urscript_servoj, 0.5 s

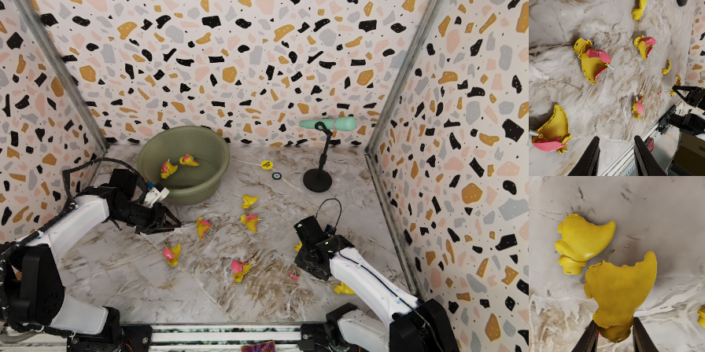R joints 25 61 33 -48 8 55, 187 -246 51, 29 -3 -96, -50 -86 -12, 30. L joints -5 85 59 -51 42 -9, 274 168 135, 12 -68 -72, -7 -73 68, 30. Camera -161 -72 876, 65 -4 -76, -2 -100 3
servoj([0.4305, 1.0709, 0.5816, -0.8374, 0.1423, 0.9520]) # right
rq_move(171) # right
servoj([-0.0816, 1.4758, 1.0290, -0.8976, 0.7331, -0.1579]) # left
rq_move(172) # left

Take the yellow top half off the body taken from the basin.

servoj([0.2935, 1.1206, 0.4776, -0.7723, 0.1505, 0.7938]) # right
rq_move(255) # right
servoj([-0.0630, 1.4962, 1.0555, -0.9869, 0.7867, -0.0650]) # left
rq_move(171) # left
